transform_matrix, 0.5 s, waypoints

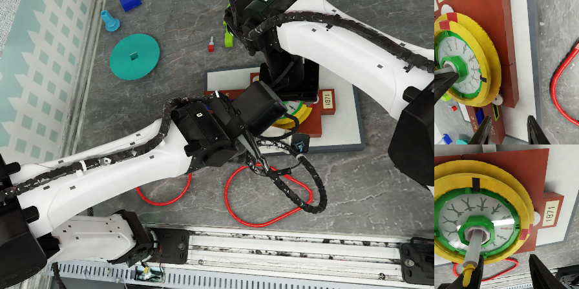R 289 -10 107, -7 -12 -99, -5 -99 13, 52. L 226 72 96, 40 -12 -91, -90 12 -41, 36. Camera -1 3 712, 31 21 -93, 7 -98 -20
right matrix: 0.996 -0.048 -0.068 0.289 -0.057 -0.991 -0.125 -0.010 -0.062 0.128 -0.990 0.107; gripper: 0.052
left matrix: -0.157 -0.902 0.401 0.226 -0.985 0.117 -0.124 0.072 0.065 -0.415 -0.908 0.096; gripper: 0.036

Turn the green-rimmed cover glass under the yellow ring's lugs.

right matrix: 0.998 -0.058 0.014 0.308 -0.057 -0.998 -0.037 0.010 0.016 0.036 -0.999 0.108; gripper: 0.053
left matrix: -0.144 -0.811 0.568 0.234 -0.989 0.108 -0.096 0.041 0.016 -0.575 -0.818 0.105; gripper: 0.035
